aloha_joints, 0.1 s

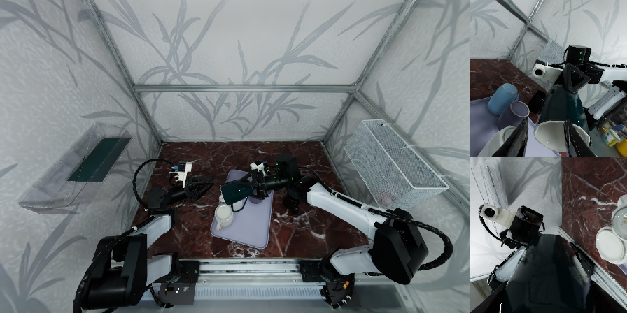R joints 34 86 57 -1 -56 69, 254 25 239, -5 96 -28, -7 -28 -96, 77. L joints 4 75 20 75 72 -55, 269 157 255, 33 -94 10, -79 -22 57, 37. Camera -49 60 799, 64 0 -77, 0 -100 0
[0.065, 1.301, 0.356, 1.310, 1.262, -0.958, 0.39, 0.592, 1.499, 1.003, -0.018, -0.980, 1.207, 0.83]

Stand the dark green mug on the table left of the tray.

[0.083, 1.320, 0.356, 1.341, 1.282, -0.987, 0.39, 0.577, 1.534, 0.974, 0.324, -1.078, 1.421, 0.38]
